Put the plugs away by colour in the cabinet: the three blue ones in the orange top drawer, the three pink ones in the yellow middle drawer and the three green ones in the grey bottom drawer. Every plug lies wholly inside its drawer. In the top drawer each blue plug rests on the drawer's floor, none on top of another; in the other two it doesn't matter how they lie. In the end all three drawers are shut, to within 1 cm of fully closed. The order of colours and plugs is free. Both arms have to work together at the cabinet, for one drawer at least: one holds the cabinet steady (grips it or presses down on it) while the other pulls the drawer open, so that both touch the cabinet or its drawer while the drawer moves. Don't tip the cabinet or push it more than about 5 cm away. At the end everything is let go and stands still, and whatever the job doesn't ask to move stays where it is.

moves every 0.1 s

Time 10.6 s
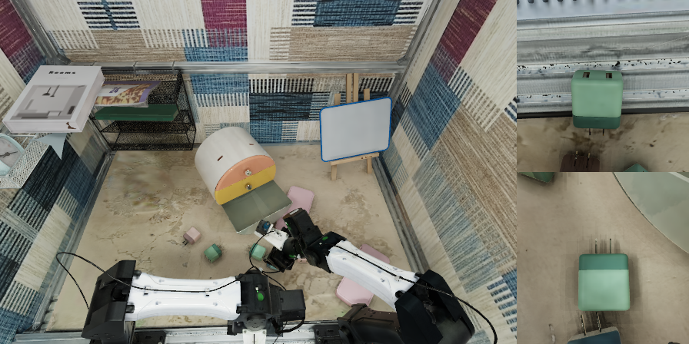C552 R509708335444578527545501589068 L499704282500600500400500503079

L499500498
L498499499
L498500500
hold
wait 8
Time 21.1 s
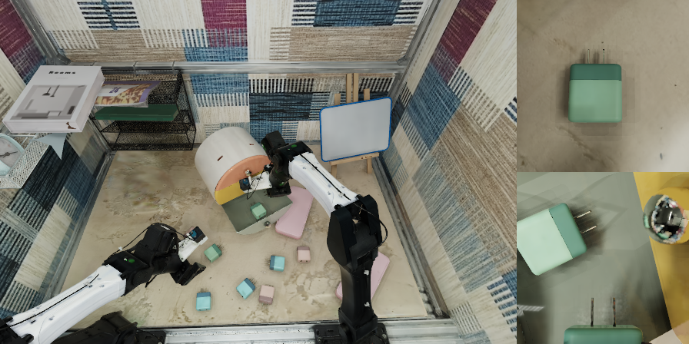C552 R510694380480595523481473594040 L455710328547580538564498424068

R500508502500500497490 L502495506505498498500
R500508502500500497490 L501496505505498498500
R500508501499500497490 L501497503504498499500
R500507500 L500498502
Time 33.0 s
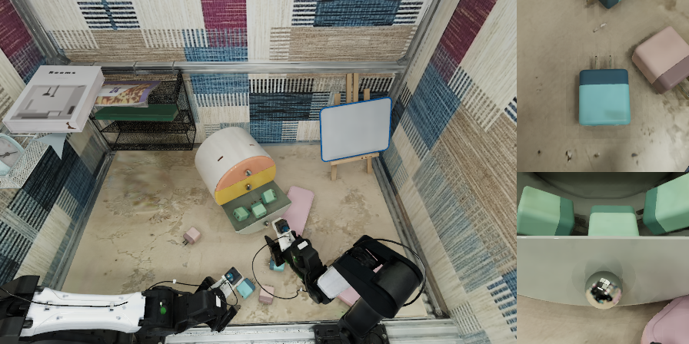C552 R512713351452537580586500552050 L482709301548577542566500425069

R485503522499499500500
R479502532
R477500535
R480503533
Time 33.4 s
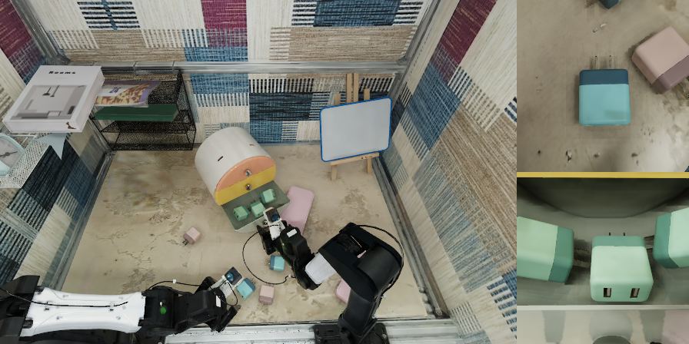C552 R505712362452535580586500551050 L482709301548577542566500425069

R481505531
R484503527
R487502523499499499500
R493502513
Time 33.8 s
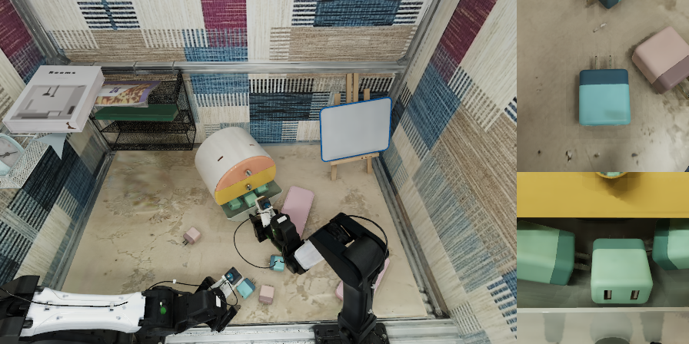C552 R499712371452534581586500551050 L482709301548577542566500425069

R498505505
R502505500
R502505500
R502505500
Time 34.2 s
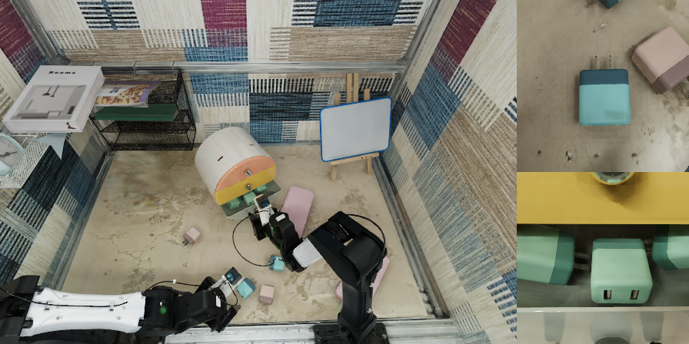C552 R498712372452535581586500551050 L482709301548577542566500425069

R501505500
R501504499
R500503499
hold
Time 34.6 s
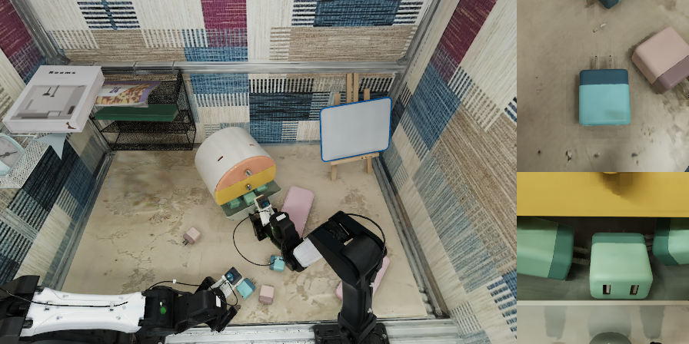C552 R499713372452536580585500552050 L482709301548577542566500425069

hold
hold
hold
R493502511499500499500 L510504506500499498491
R486505522498500499500 L521508512501499495491
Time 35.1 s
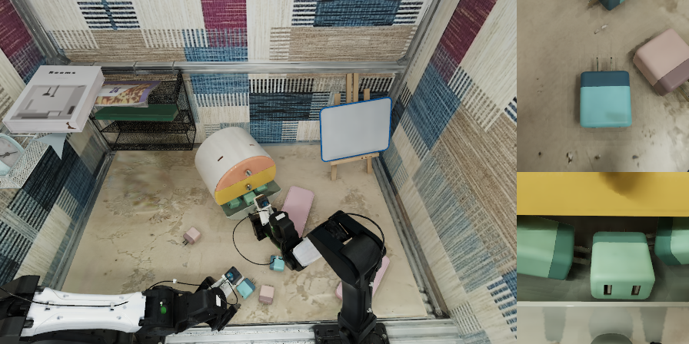C552 R497713373452537579585500552050 L482709302548577543567500426063

R482504530 L524515515501498496495
R482502530 L524518513500499498500
R486500524 L520515509
R488500520500500500500 L517511507
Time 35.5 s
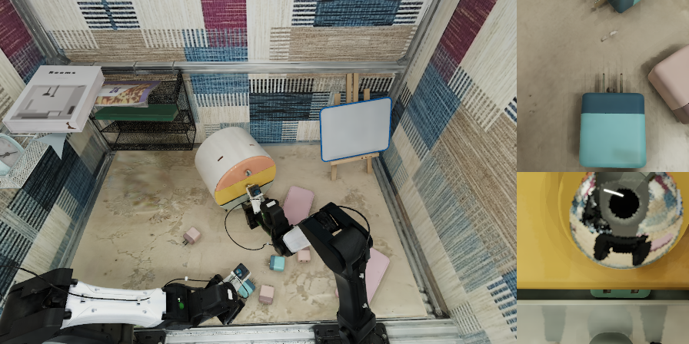C552 R492714383452537579585500552050 L486716306545577545569502428061

R493499512 L517507506500502496500
R496499506 L516507506500502497500
R497495504 L515510505
R497493504503500502500 L515511505
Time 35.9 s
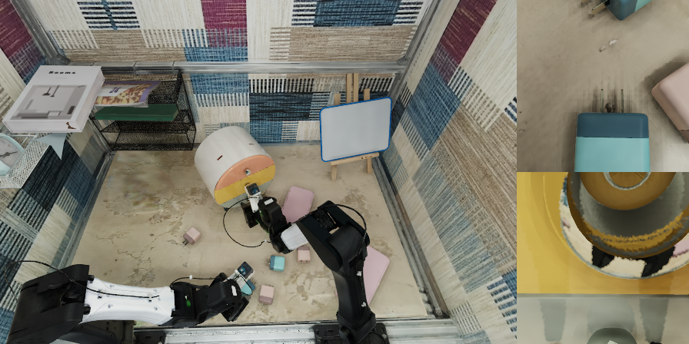C552 R491715384452539579585500552050 L488719308545577545569501428061

R497491505503501502500 L515510506
R497490505504501502500 L515510506
R505490493503501502500 L512507504499501498500
R513491480 L510505501
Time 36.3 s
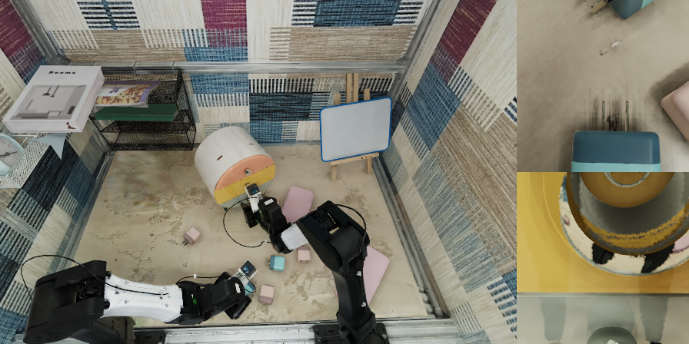C552 R492716383452539578585500552050 L490723310545577545569502428061

R520480469501501500500 L508503499
R522464465501501500500 L507504499
R516432475505501503500 L505506499499501499460
R512419479507501504500 L504507498499501500460
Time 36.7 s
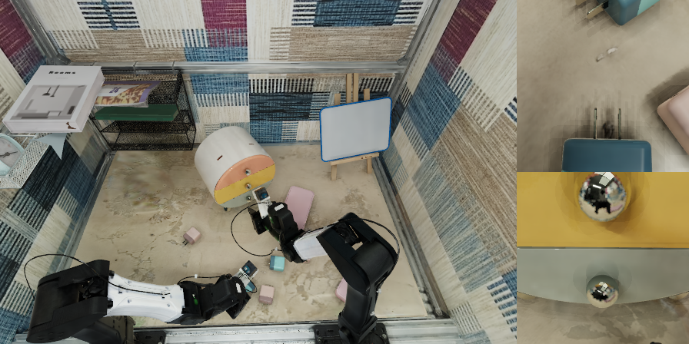C552 R498704374452538579585500552050 L491723311546577545569501428041

R511418481507501503500 L499508498498501502478
R511424480506501502500 L496509497498500504481
R509438485505501502500 L485501490497500506481
R506446490505501503500 L474492483496500508481
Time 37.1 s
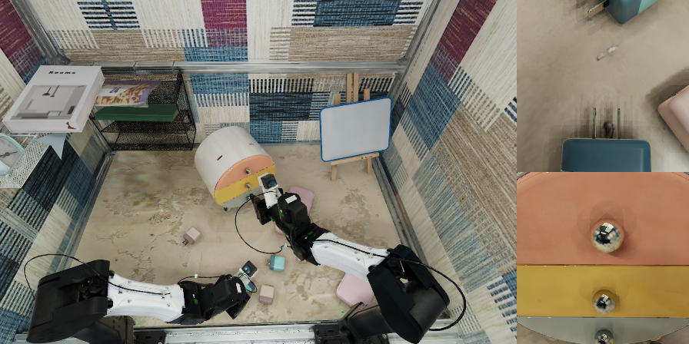C552 R500678370449526582585500553050 L490723310545578544569501428040

R503466494504501502500 L467475488495495507490
R502481496 L466460497494490503490
R501490497 L470454520493479498490
R501490498 L474451539492471494490
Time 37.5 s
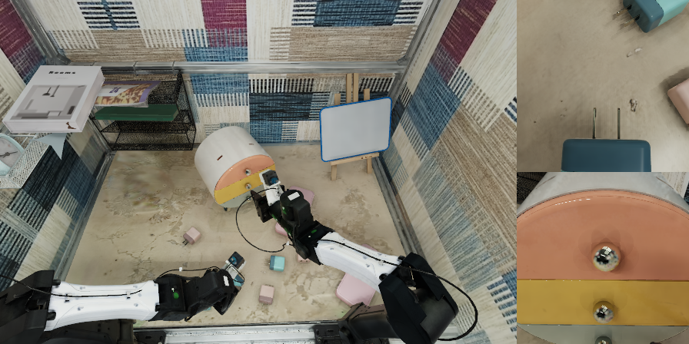C552 R501675369449526582585500553050 L483708313542578547577497436040

R500487499503501502500 L474452550492465492490
R500485499504501502500 L475453551492465492490
R500485499504501503500 L475453549493465490490
R500485499504501503500 L476451550495465489490
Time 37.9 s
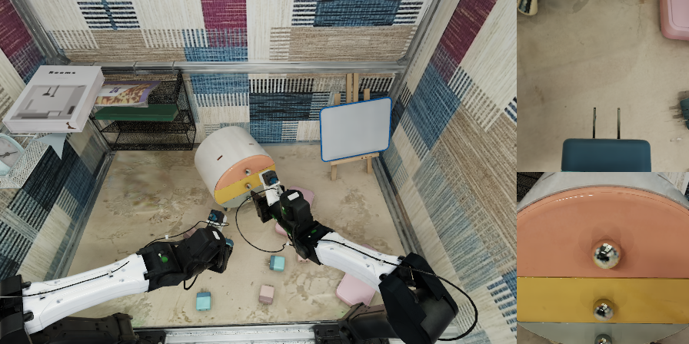C552 R501675369449527582585500553050 L476689332532575557594483469040

R500485499504501503500 L475454551496464490490
R500486499503501502500 L475457552497464490490
R500490500502501502500 L476457552499465491490
R500494501 L476457551501466491490
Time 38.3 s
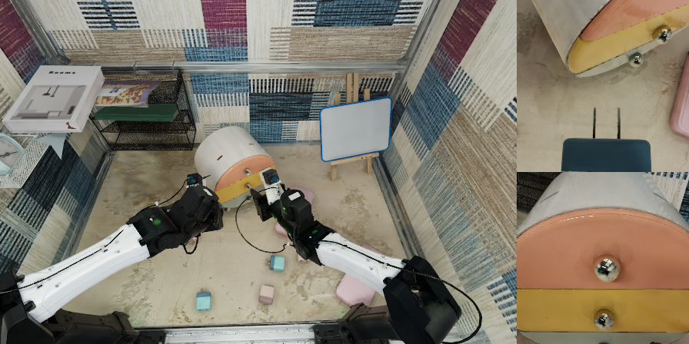C552 R501671369449523583585500552050 L469672350519572567596471504040

L484464542502474492490
L489472533502481494490
L494488517500489497490
L497498508499493499490
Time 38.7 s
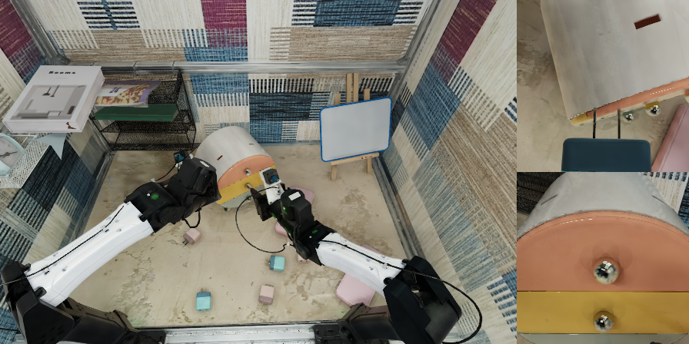C552 R501671369449523583585500552050 L466661361512568572591463519040

L498504502498496501490
L499505502499497501490
L500503503
L501502503
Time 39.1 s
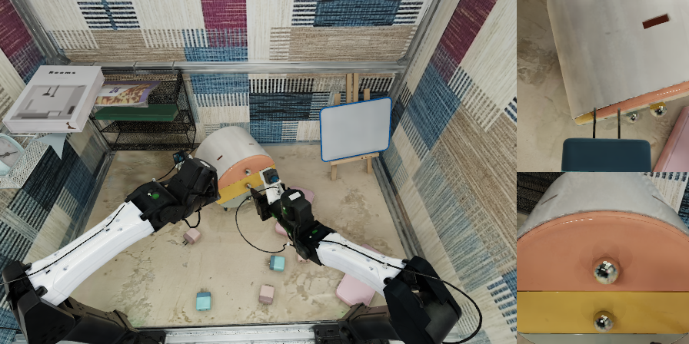C552 R501671369449523583585500552050 L466662361510569572591464522041

L501502502
hold
hold
L501498500
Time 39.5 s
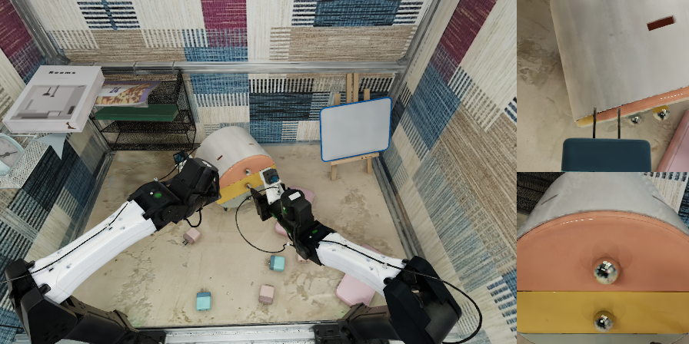C552 R501671369449523583585500552050 L465663361509569572591464523041

hold
hold
hold
hold
R493502511501499500500
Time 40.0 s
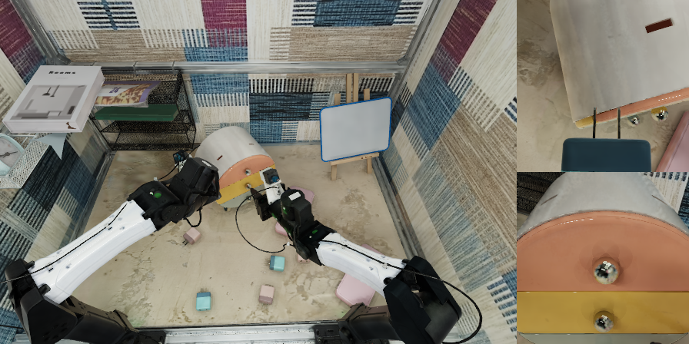C552 R501671369449523583585500552050 L465662361509569572590464523041

R486503523502499501500
R479508535
R477513540500499500500
R480510536
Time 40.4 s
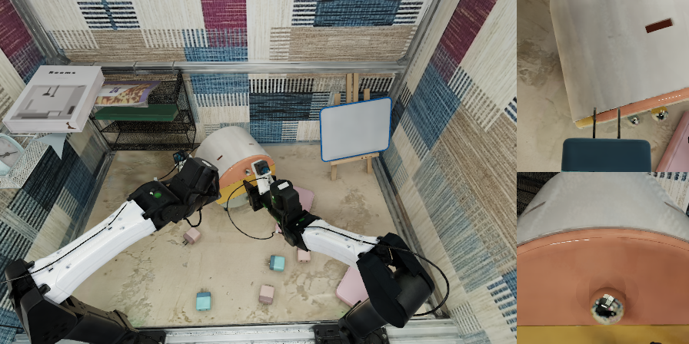C552 R494674380450523583586500551050 L465662361509569572590464523041

R482505531
R489501517
R494501508
R498503501
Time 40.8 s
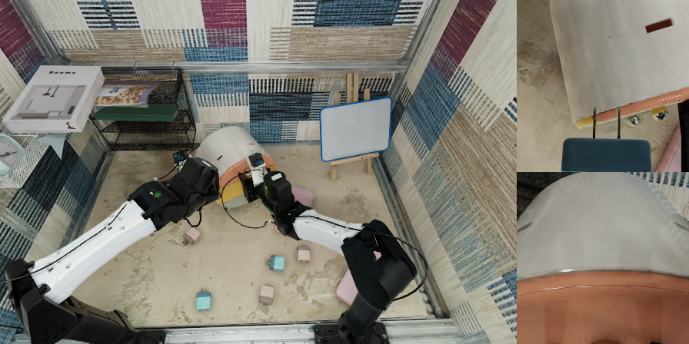C552 R491674386450522584586501551050 L465662361509569572590464523041

R498504501
R498504501
R499504501
R499504501499499498462
R499504501499499498462
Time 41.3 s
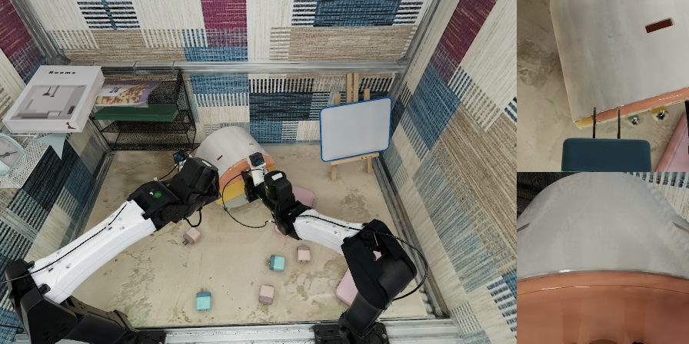C552 R491674386449522583586501552027 L465662361509569572590464523041

R498504500499499499480
R498504499499499499489
R503504490499499499489
R509503481499499499489
R518504469
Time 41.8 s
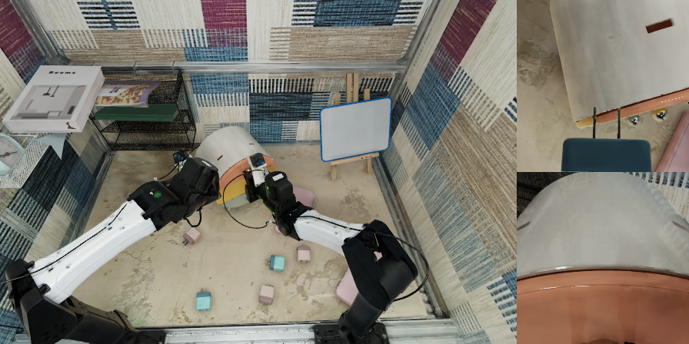C552 R492674384449522583586501552023 L465662361509569572590464523041

R525505459
R528505456498501498490
R527506457498501497490 L501500500
R526506458498501497490 L514496504501503499490
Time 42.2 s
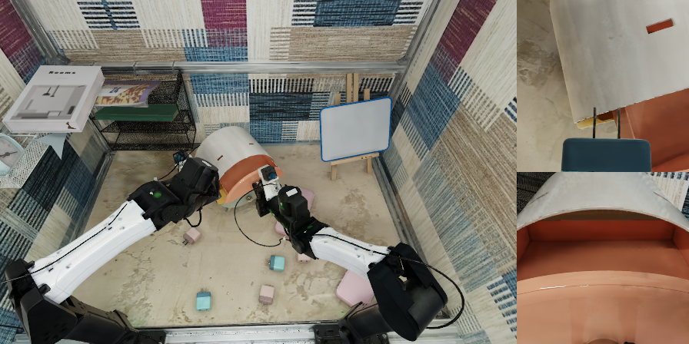C552 R500674372449522583585501552023 L466662361509569572590464523041

R526506457498501497490 L527491508502505497490
R523505461 L548484513503509495490
R520504465499500498490 L562479515503512494490
R513503477 L560487518500511496490
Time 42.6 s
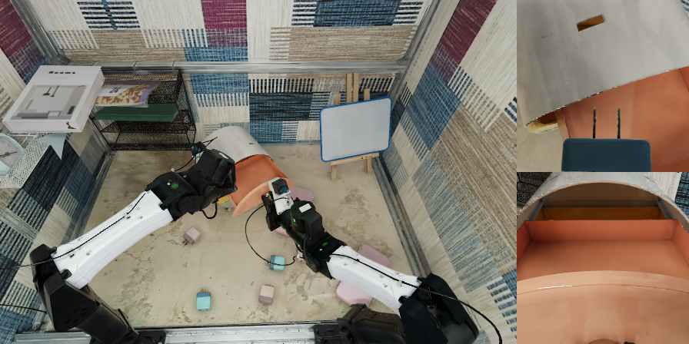C552 R507673362449523583585501552023 L480658366517566573590460516041

R507502486500500499490 L550500519496509500490
R504502493 L530516518493505504490
R503502494 L516527516491503506490
R503502494501500499523 L505521508493502505490
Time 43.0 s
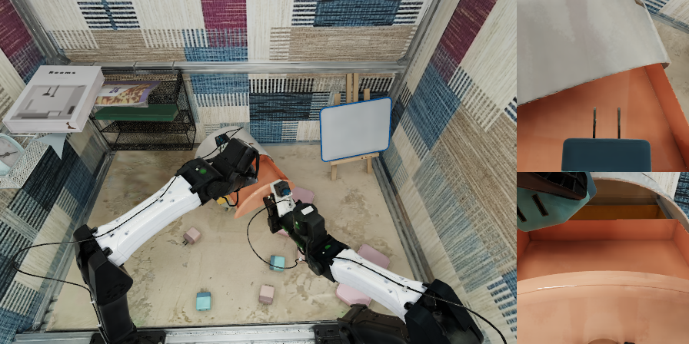C552 R507673361449523583585501552026 L491662373519570569591462514041

R503502494501500499523 L501509504496502502490
R503504493500500499516 L498499502
R503507493498500498500 L498494502
R505519476494494495500 L499495502
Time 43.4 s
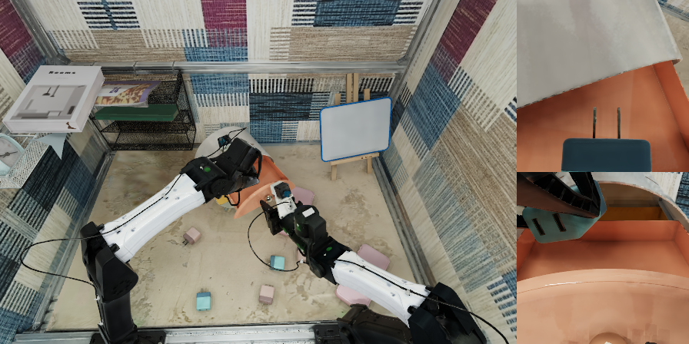C552 R508673359448523583585500553045 L492664373518572567592463515041

R507532458490487491500 L498497501
R519541443485473485534 L498497501
R527546438481461481534 L498498501
R532549441477455478518 L498498501
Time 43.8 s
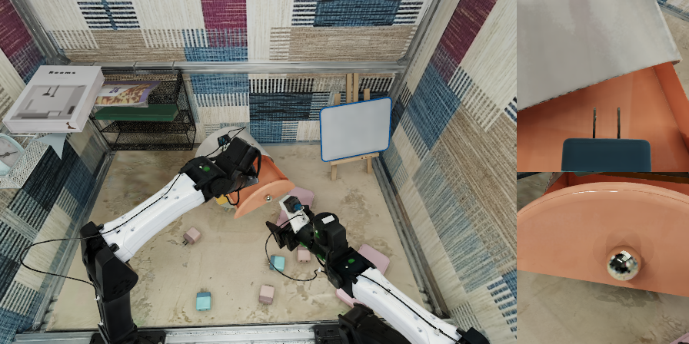C552 R516679347437535569573496569078 L491664374518572567592463514041

R526554437473449478500 L499498500
R521553435473446474500 L500497500
R525551435476446471500 L500497499
R519551449485455474500 L500497500
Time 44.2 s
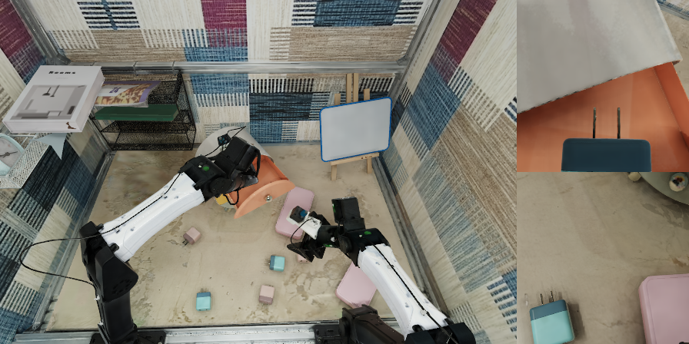C552 R527694338433568529538497593079 L491664374519572566592464514041

R514548462493464479500 L500498500
R498540472496476489500 L500498500
R487536480495487495500
R488527483494494498500
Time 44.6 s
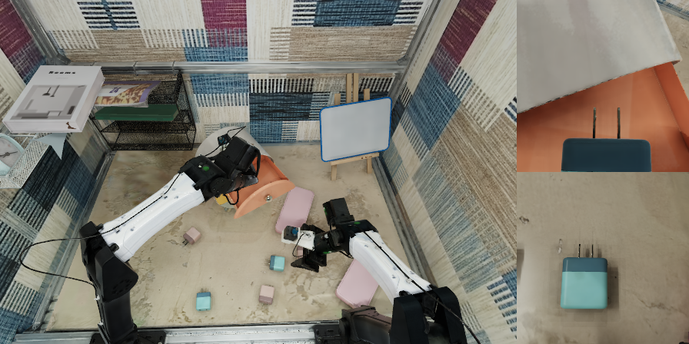C552 R526705331436576510512497599079 L491664374519572566592464514041

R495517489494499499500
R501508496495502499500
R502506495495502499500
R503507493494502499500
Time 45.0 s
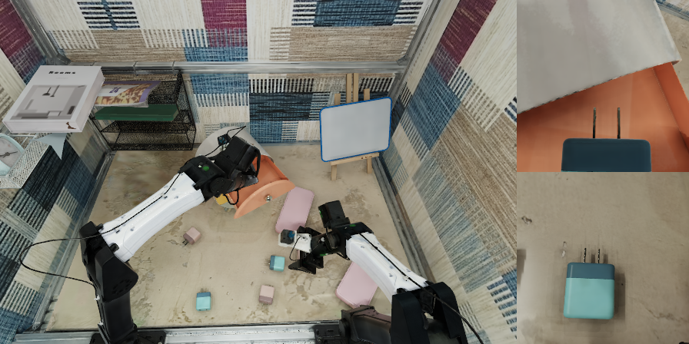C552 R525707331436576510511496599079 L491663374519572566592464514041

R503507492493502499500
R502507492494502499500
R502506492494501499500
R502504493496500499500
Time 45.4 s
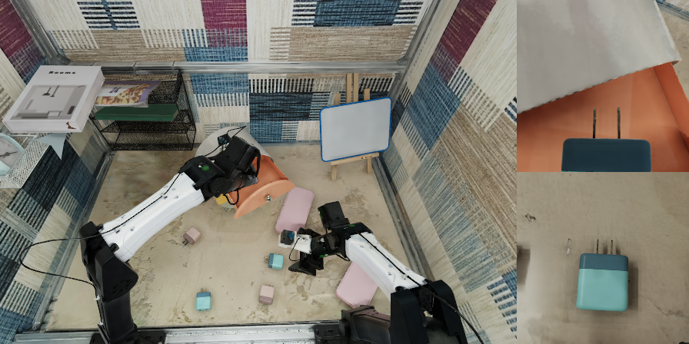C552 R525708329437577508512500599079 L491663374519572566592464514041

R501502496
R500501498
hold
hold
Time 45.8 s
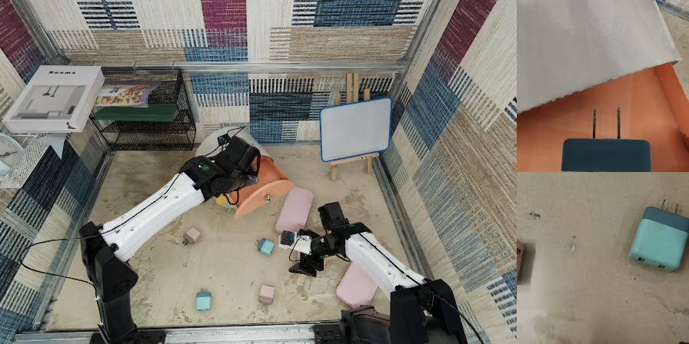C552 R525708329437577507512501599079 L491663374519572566592464514041

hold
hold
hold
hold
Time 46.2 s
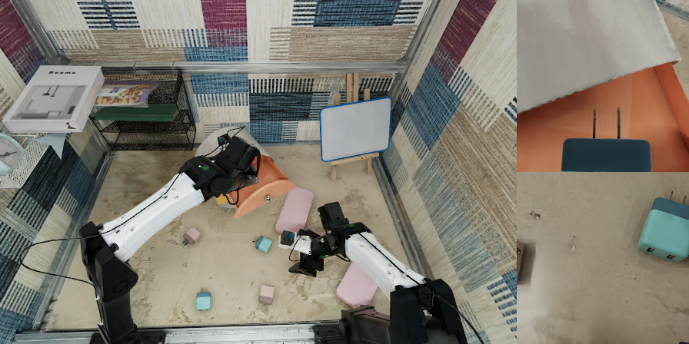C552 R525708329437577507512501599079 L491663374519572566592464514041

R497493515501515500484 L498509503495497503490
R493487530501530500484 L497520505490494507490
R481481540502536502491 L501530513488494508490
R471477547505536504500 L502548517486496511490
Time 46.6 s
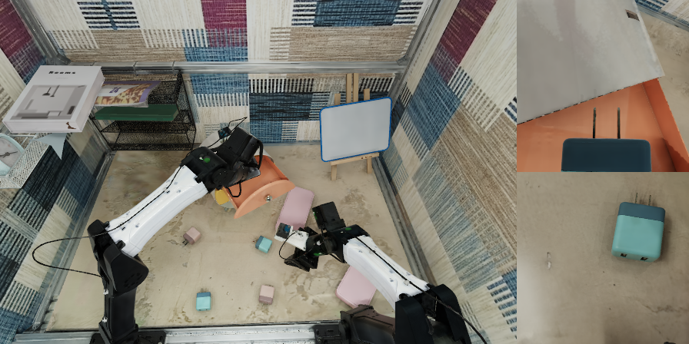C552 R522707333441579518532502595064 L493660377517573566592463517041

R469491539505523504500 L500557516486497512490
R471503532505512503500 L499553515488498511490
R481504522504506502500 L497540512491498508490
R489498514503503502500 L499526506494499505490
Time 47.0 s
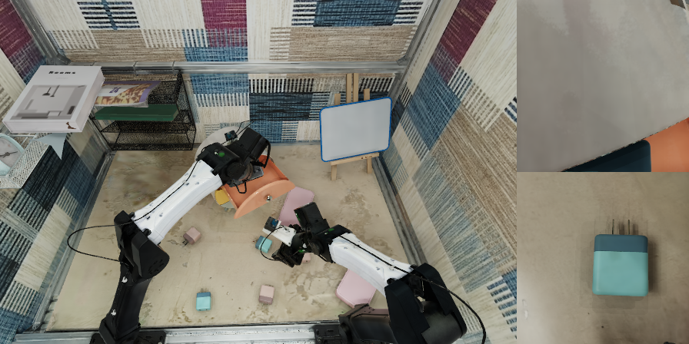C552 R515711338445580523542504590064 L493670382510579560593471522041

R494490512505502503500 L500518501496500503490
R495490511505501503500 L501517500496500503490
R495490510505501503500 L501518500496500503514
R495490510505501503500 L501518500496500503510
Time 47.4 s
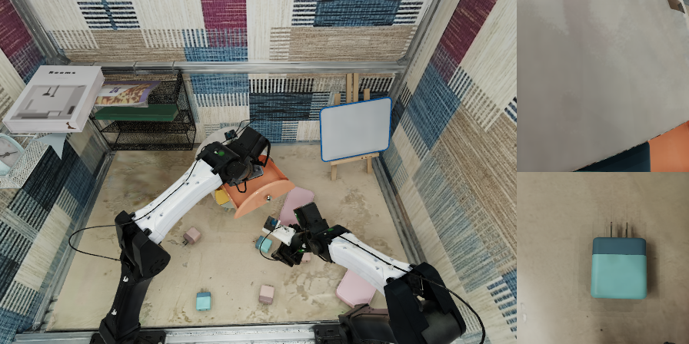C552 R515711338445580523543504590064 L493670383510579560593471522046

R495490510505501503500 L502519501496500503508
R496490510504501503500 L502518501497500502500
R496491509504501502500 L501506496500499500500
R497492507503501502500 L500490491503499497500
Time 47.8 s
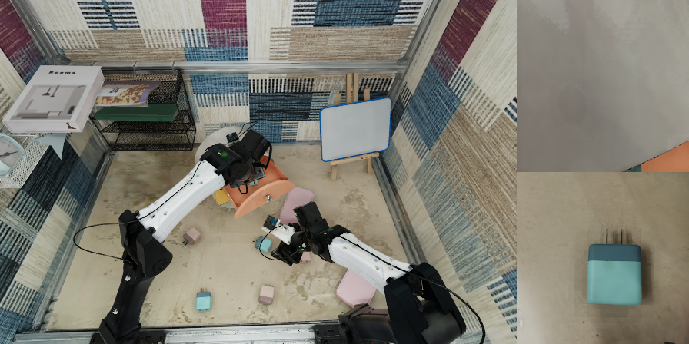C552 R514710339444579525543502590064 L493674383508581558594474523051

R497493505 L498475485507499494500
R498495504 L496456481511498491500
R499496502 L496436472516499489500
R500498501 L496427467518499488500
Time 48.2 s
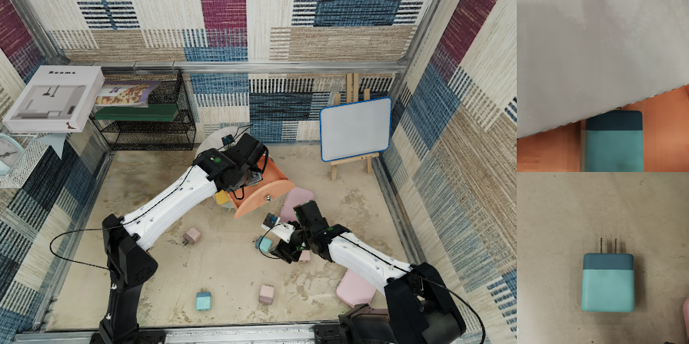C552 R514709341443578527544502590064 L492667376512577563593468521051

L492441463514500492500
L488458463510500496500
L481486454504500502530
L475507443501500507530
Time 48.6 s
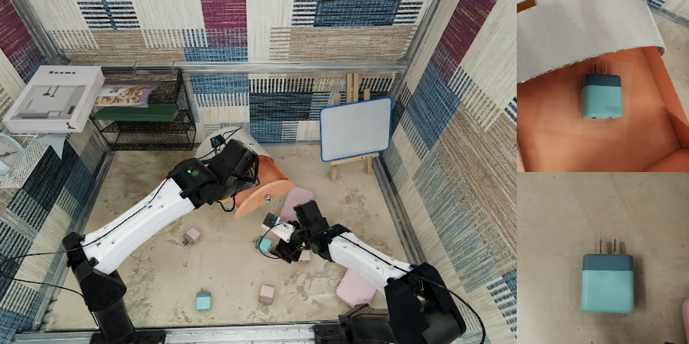C552 R514709341443578527544501590064 L489656362517572568592464515072

L471520432500500508516
L468522429501499507500
L465524430501497506500
L464527433501496505500
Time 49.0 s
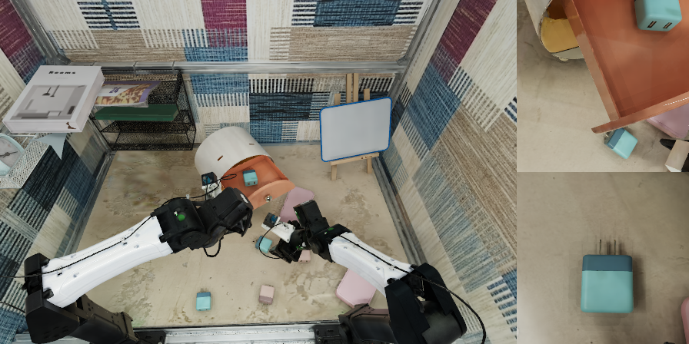C552 R514709341443577527544501590064 L481665338513575565596473512080

L464533434501495506500
L462537435501494507500
L463540437501494507500
L462542439501494507500
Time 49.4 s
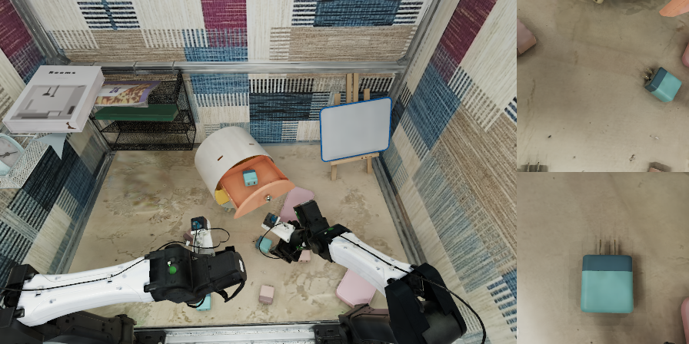C552 R514709341443577527544501590064 L474679314509578563598481510080

L465546442501495508500
L467548445502496509500
L473553456502497510500
L478557467503499511500
